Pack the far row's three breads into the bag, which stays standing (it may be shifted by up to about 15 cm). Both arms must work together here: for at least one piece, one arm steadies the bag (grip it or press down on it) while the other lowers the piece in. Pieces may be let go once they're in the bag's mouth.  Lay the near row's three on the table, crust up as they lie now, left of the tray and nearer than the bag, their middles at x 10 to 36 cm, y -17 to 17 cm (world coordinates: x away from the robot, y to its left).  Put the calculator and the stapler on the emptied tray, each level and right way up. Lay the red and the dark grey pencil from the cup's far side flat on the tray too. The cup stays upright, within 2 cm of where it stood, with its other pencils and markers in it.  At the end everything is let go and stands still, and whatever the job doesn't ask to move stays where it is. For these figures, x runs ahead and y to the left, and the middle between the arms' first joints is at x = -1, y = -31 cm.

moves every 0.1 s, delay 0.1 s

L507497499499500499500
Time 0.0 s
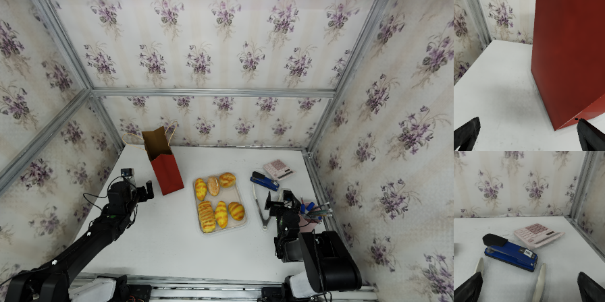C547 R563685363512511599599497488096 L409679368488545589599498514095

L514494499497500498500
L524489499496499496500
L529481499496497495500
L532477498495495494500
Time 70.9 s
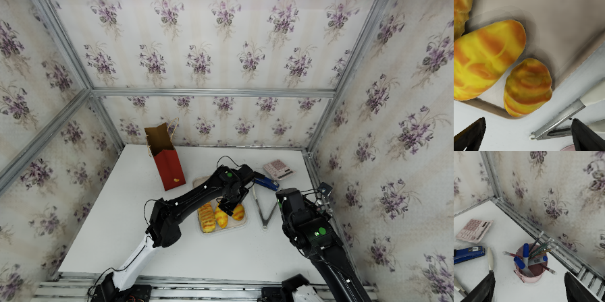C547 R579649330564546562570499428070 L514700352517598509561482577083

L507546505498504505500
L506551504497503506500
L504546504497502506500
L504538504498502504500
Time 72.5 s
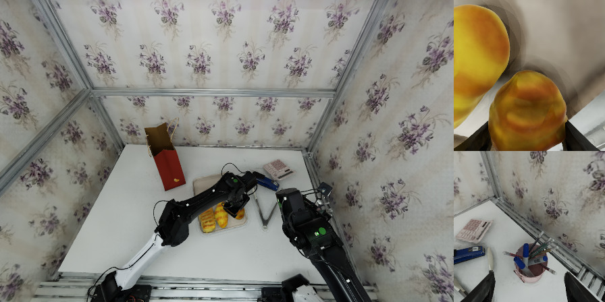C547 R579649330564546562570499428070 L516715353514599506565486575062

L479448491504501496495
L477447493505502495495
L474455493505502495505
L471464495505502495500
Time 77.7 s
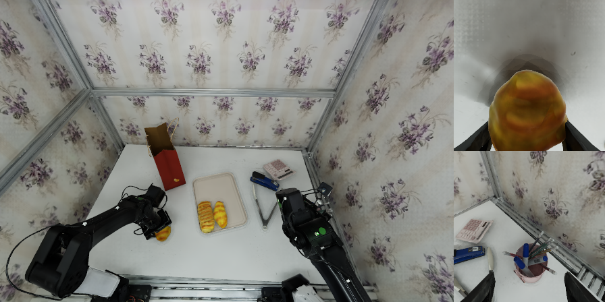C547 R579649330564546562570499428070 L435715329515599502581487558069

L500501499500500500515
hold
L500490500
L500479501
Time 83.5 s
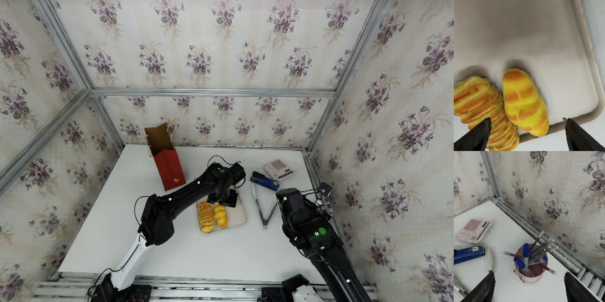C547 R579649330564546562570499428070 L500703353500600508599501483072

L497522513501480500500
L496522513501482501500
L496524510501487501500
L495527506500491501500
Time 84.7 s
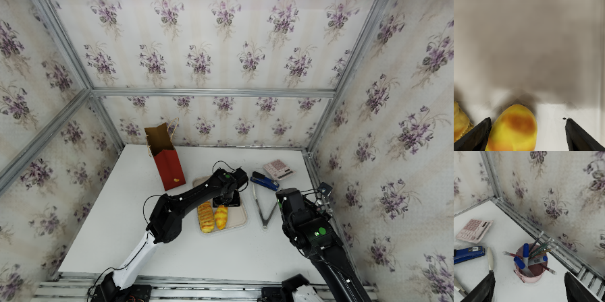C547 R579649330564546562570499428070 L503715358499599511600500504072

L490502482
L491494485
L494494487
L495494489
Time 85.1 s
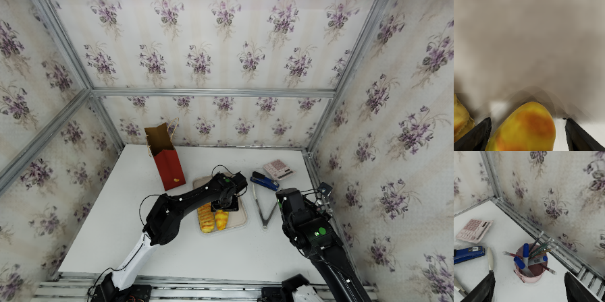C547 R579649330564546562570499428070 L501718354498600509600502504072

L496494492500499500495
L496495493500499500495
L497495494500499500490
L496495494500499500490
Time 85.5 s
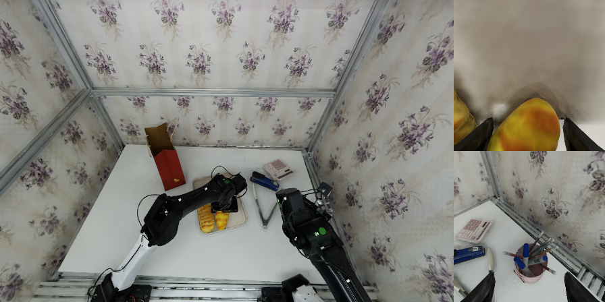C547 R579649330564546562570499428070 L501718353498599510600501504064

L496494494499499501490
L495494494499499501490
L494479495499499501490
L494465495499499500490
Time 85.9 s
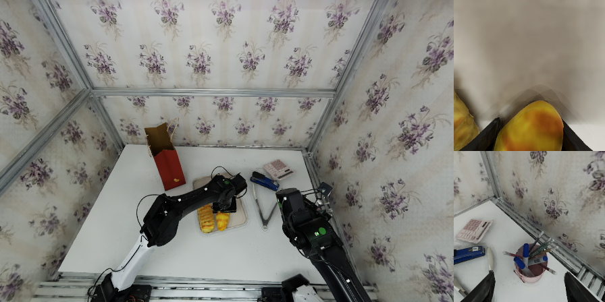C547 R579649330564546562570499428070 L500717353498599510600502504050

L495464496499499500490
L491458497500500499490
L484457495500500499490
L481457494500501499490
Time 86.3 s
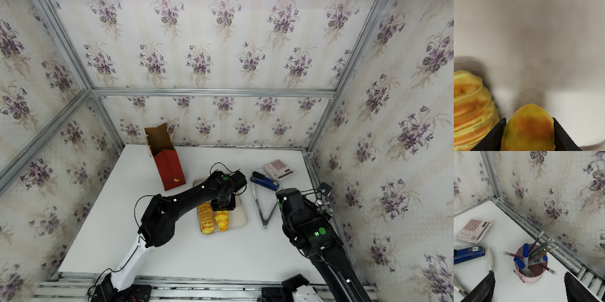C547 R579649330564546562570499428070 L498708351497599510600503504041

L472464493500502499495
L462474492500502500495
L455488492499503500495
L457493495500504499505
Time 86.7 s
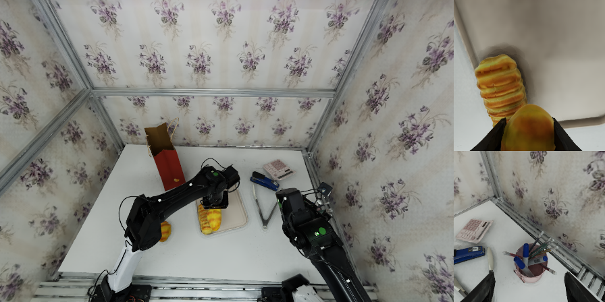C547 R579649330564546562570499428070 L489699347496600509600504504041

L461496498501505497500
L463497499502505496500
L473497501503505495500
L474496501503505495500
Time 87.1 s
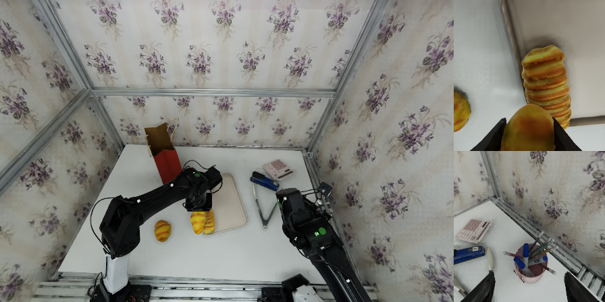C547 R579649330564546562570499428070 L473698344494600507600506503041

L472496500503505496500
L468497498502505496500
R502502501500502501500 L465497498502505497500
R503506503500504503500 L464497498502506496500
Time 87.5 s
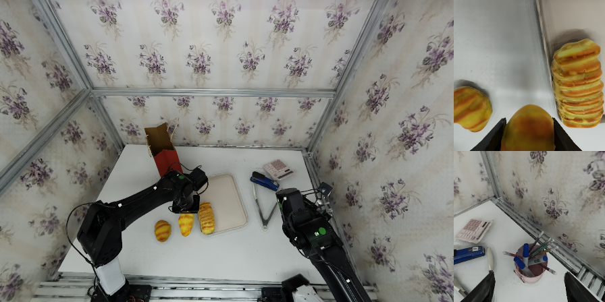C547 R579649330564546562570499428070 L461697342495600508600504501041

R503509505500506504500 L463498497502506497500
R502508504501506503500 L475498499501506497500
R503510506502508505500 L476498499502506497500
R505512506503510506500 L473499498501507497500
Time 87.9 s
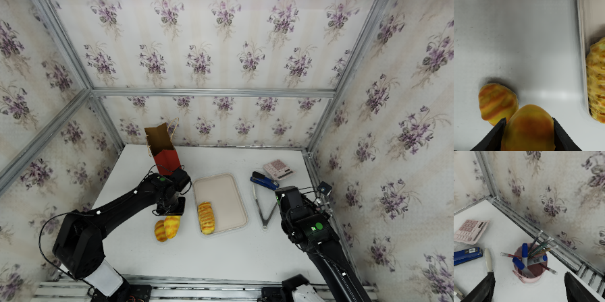C547 R580651331566548558567499425070 L449697340496600509600504499041

R507515507502512506500 L466500495501506497500
R508517509503515507500 L463498496501506497500
R509519511504517508500 L464498496502507497500
R508515510505516507500 L472499498501507497500
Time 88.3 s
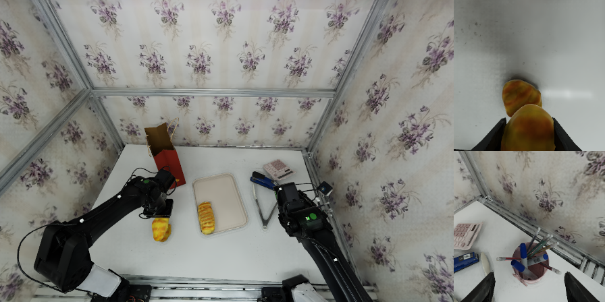C547 R583657333571552548555502417070 L435696337498600508600503497041

R508513510506518508495 L471500498501507498500
R509510511508520508495 L469500497501507498500
R508506508507517506490 L475501497501507498500
R510507507507518506490 L474504497502507498500
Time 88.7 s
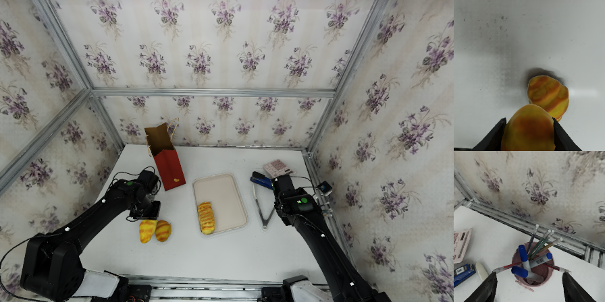C547 R585661337574555539542507410064 L425697335498600508600502496041

R511506507507520506490 L473508497502508498500
R517510510507523505490 L470519497501506498500
R518514510505521505490 L475524500502506498500
R515513504504516503490 L486520505503507497500
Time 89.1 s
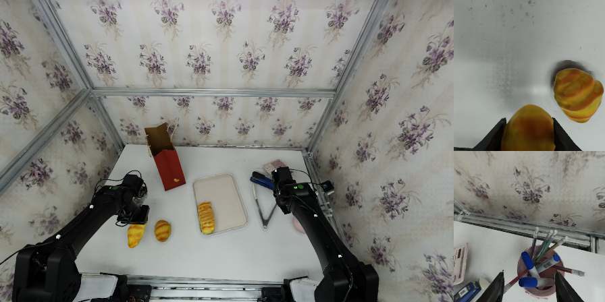C547 R590666340578557525520515403047 L413702331498600506600503494041

R513509502503510502490 L493518509504506497500
R511508502503506501490 L497516512505505497500
R511509503502504501490 L498518511505504497500
R509512503500503501490 L498517509504503497500
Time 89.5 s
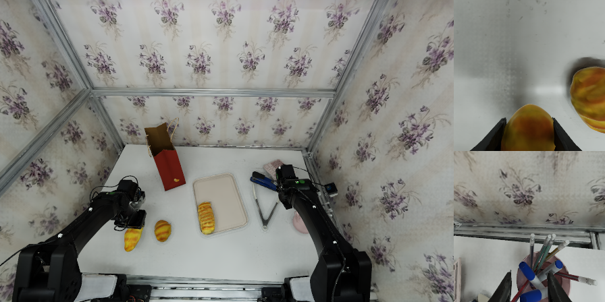C547 R593667341579557521512519403034 L411706330498600507600502491041

R506513501498501501490 L499514510503502498500
R504512501497500501490 L499512510503502498500
R504512500496500500492 L500512510502502498500
R504511500496499500500 L499513508501502498500
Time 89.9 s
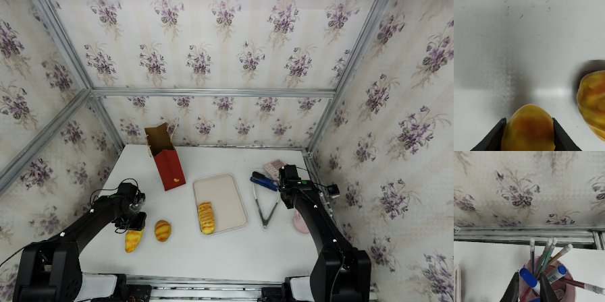C547 R596669341579557520509521403020 L410710331499600509600502490041

R504512500496499500500 L499513507501502498500
R504512499496499500500 L499512507501501498500
R503509499497499501500 L500509506502501498500
R501508499496499501500 L500506507502501497500
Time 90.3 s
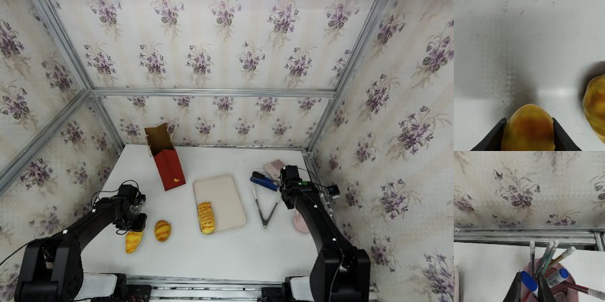C547 R597671342580557520509521403017 L409713331499600509599502490041

R501507498497499501500 L500505507501501497500
R500506498496499500500 L501503507501501497500
R500506498496499500500 L502503506501502498500
R500506497496499500500 L502503506501502498500
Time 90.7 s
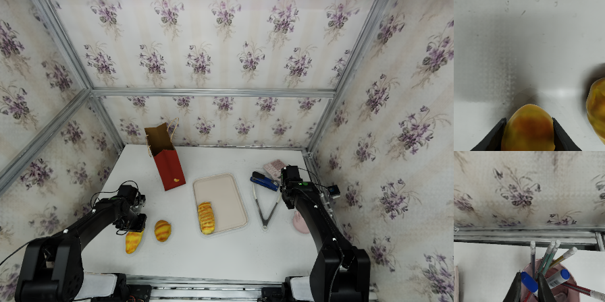C547 R597671342579557520509521403017 L409714331499600509599502490041

R500506497497500500500 L501502506
R500505498 L501502504
R500503499 L501500503
L500499503
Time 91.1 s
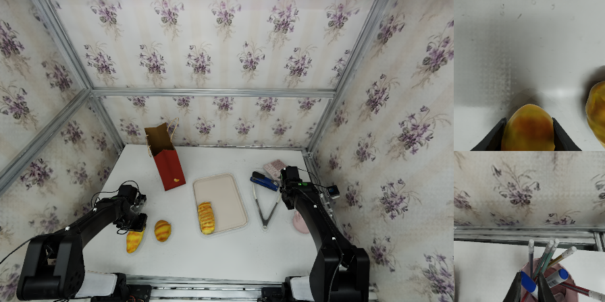C547 R597672342579558519510519402017 L410715332501600509599500489041

L500499502
hold
hold
hold
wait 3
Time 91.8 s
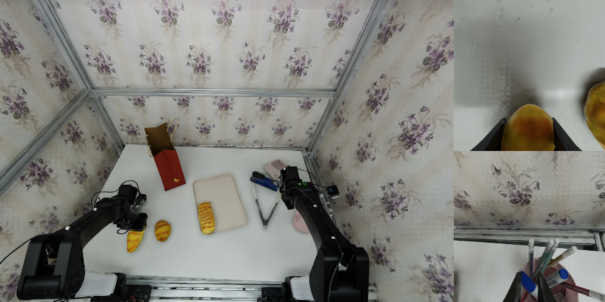C547 R597673342579558519510518402017 L410715332501600510599500488040

hold
hold
hold
L500500499500499500529
L500500499500500500529
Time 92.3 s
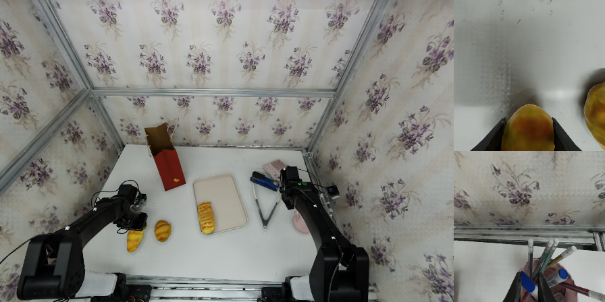C547 R597673342579558519510518402017 L410714332501600510599500488051

L500500499500500500518
hold
L500490499
L500480499
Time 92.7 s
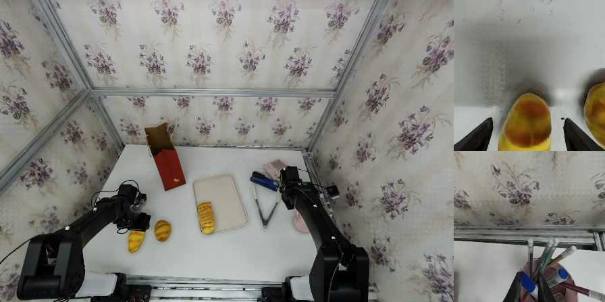C547 R597673342579558519510518402017 L410714332501600510599500488068

L502466500
L505456500499499500500
L506463496
L513467494496497499500
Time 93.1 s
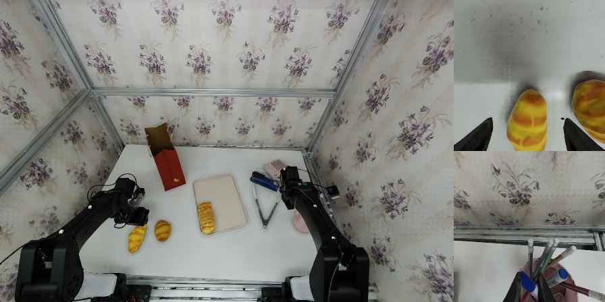C547 R597673342579558519510518402017 L410702337501599513599500489068

L520470492494496499500
L523468495494495499500
L528470499494493499500
L531477498491491499500
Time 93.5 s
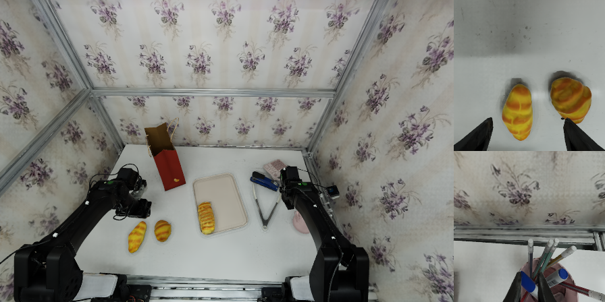C547 R597673342579558519510518402017 L416693338502599512600499490068

L529485497490491499500
L531489498491491500500
L533492499492490500500
L531494500493491500500
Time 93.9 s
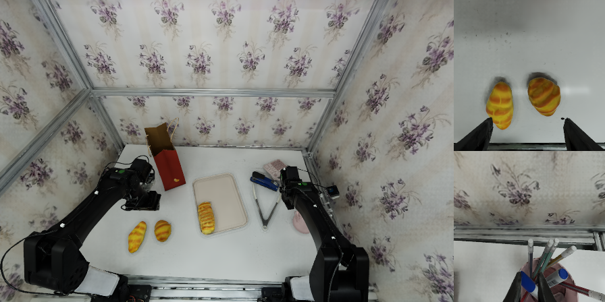C547 R597673342579558519510518402017 L427686340504600507600497495068

L533498502494491501511
L534502502494490501511
L534503503495491501506
R503501500 L537504503495491501500
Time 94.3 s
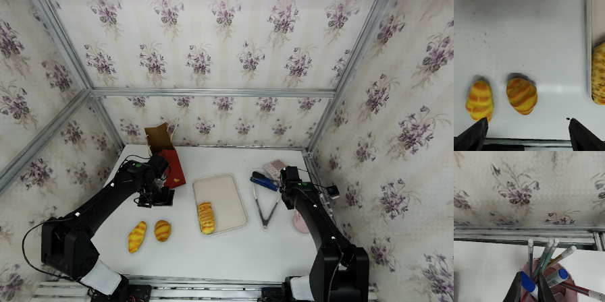C547 R597673342579558519510518402017 L439685342504600503600496501079

R506502501 L538504502496491502500
R508503502 L540504502496490502500
R509505503 L541505500496491502500
R509505504 L540505499496490503500
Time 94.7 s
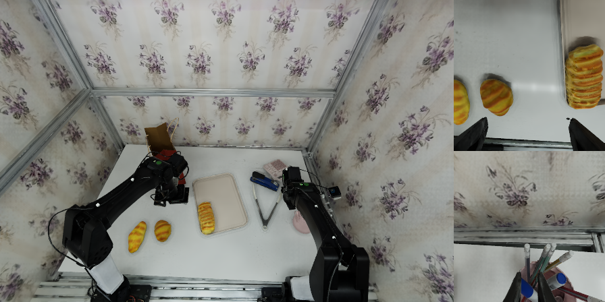C547 R599673341580558517508518402017 L453686345504600501600496506079

R509506505 L539504498496490503500
R506503506 L526504497496492503500
R505502507501497501500 L525505495496492504500
R506503507 L529505494496492504500
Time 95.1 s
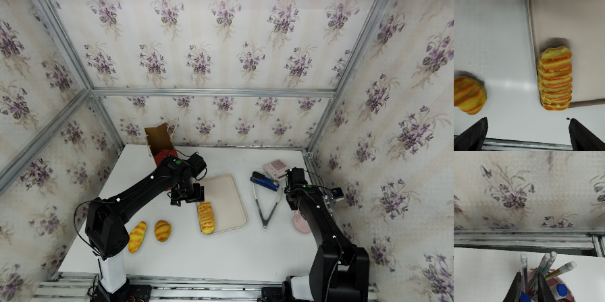C547 R602675341580558516507517402017 L468687345504600500599496512079

R506504506 L533506495496492504500
R506505506 L530513494496494505500
R505504506 L521517492496494505500
R505504506 L513518493496494505500
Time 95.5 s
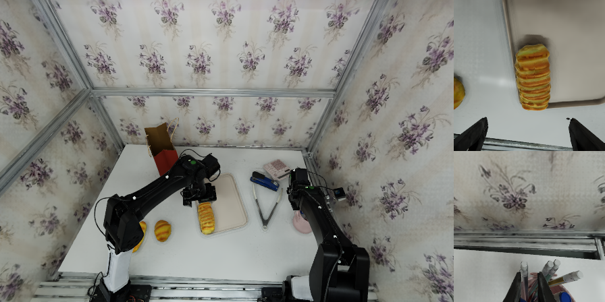C547 R604677341579558516507517402017 L479688345504600499599496516079

R504504506 L509515495497495504500
R503503506 L508512497498496504500
R502503506 L504512497499497503500
R502503505 L501513497499498503500
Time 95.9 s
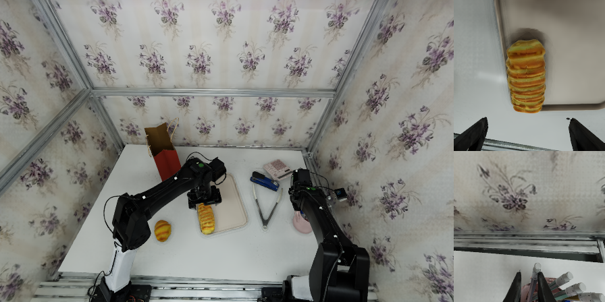C547 R606678342579558517508518402017 L482692345502600497598499520079

R502503505 L499514496499499503500
R502503505 L498516496498499503500
R502503505 L498516496499499503500
R502503505 L498515496499500503500
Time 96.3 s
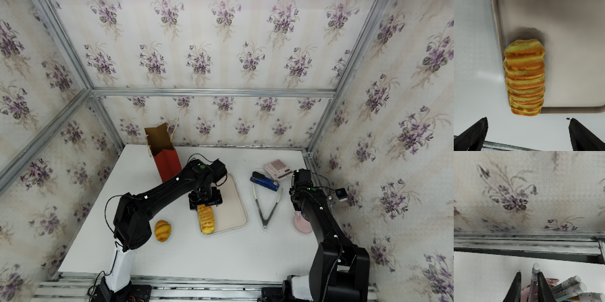C547 R607678342579558517508518402017 L483694345502600497598499521079

R501503504 L498513496499500503500
R500503504 L498509496499500503500
R500503504 L498507496499500503500
R500503503 L497507495499500503500
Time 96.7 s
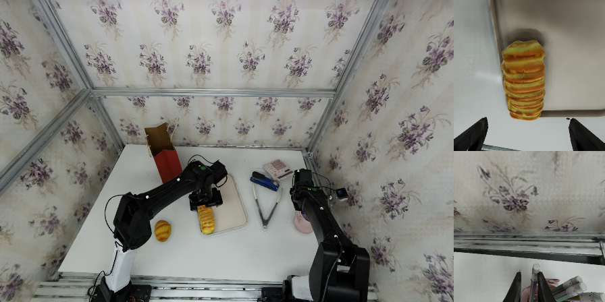C547 R607678342579558518508518402017 L483696345502600497598499521079

R500503503 L497507495498500504500
R499502502 L497507495498500504500
R499500502 L497506495499500503500
L497505497
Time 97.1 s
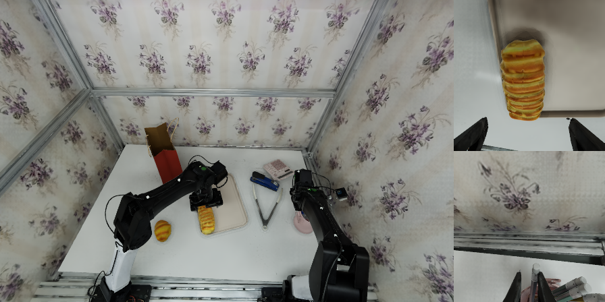C547 R607679343579559518509518402017 L483696345502600497598499521079

L497503498
hold
hold
hold
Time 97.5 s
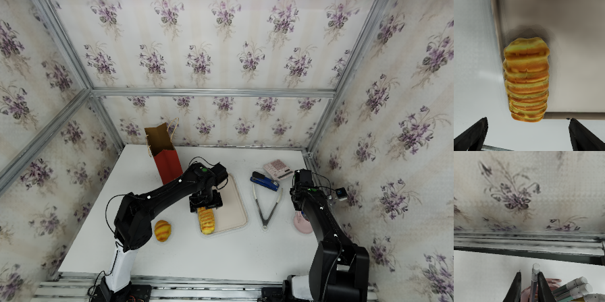C547 R607679343579559518509518402017 L482698344500600496598501521079

L500508500500499500500
L500518499
L500525499500498500500
L502525501
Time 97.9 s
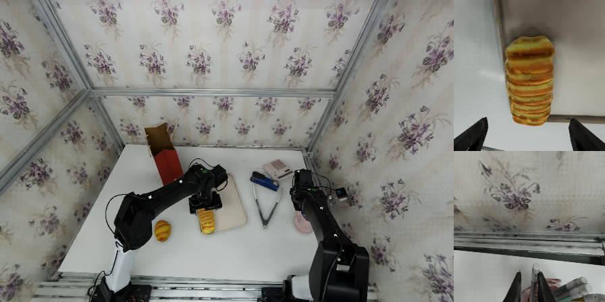C547 R607679343579559518509518402017 L481701343498600495598503522079

L505516503
R502500500 L505514504
R504500500 L505513504
R504500500 L503514502
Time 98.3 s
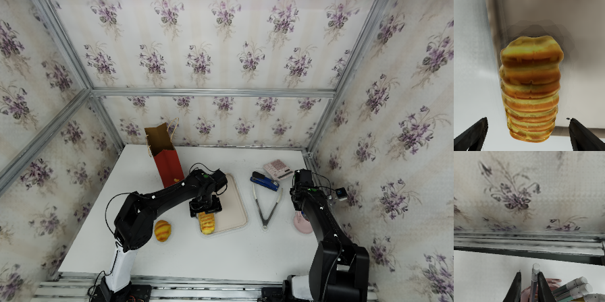C547 R607679343579559518509518402017 L481707343498600495597503523079

R505500500 L503513502
R504500500 L502513502
R504500500 L502512502
R504501500 L502512501
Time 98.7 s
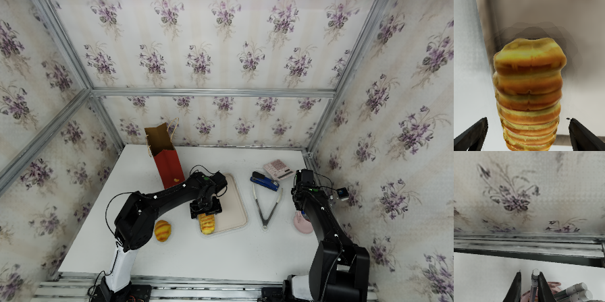C547 R609679343579559518509518402017 L481711343499600496597502523079

R503501500 L501511501
R502501500 L501508501
L501506500
R501501500500500500495 L501504500500500500495
